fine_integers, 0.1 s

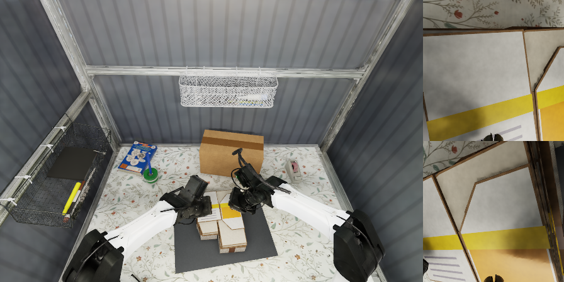R 310 -3 125, 18 42 -89, -18 -88 -45, 0. L 299 103 118, 40 -33 -86, 3 -93 38, 0. Camera -84 62 902, 69 3 -72, 4 -100 0
30959,-324,12517,-26668,2956,-1894,0,29898,10274,11776,27114,1547,5543,0

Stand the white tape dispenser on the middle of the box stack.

32281,-2480,17729,-27109,2252,-2639,0,29460,13257,17484,26735,1479,5976,0
